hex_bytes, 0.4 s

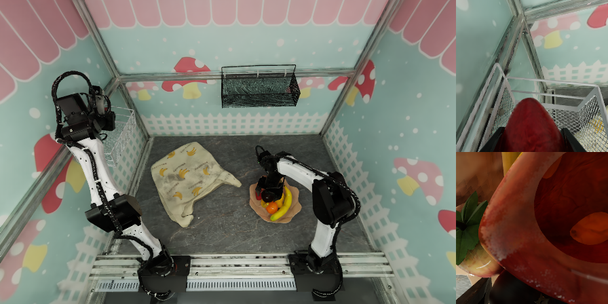R 177 828 401, -9 98 -17, 91 2 -41, 70. L -482 473 575, -23 44 87, 95 28 11, 50. Camera 903, -1 77 63, 100 1 0

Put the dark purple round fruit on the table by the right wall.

7F37FF7B38038047F560162986698470762879C859
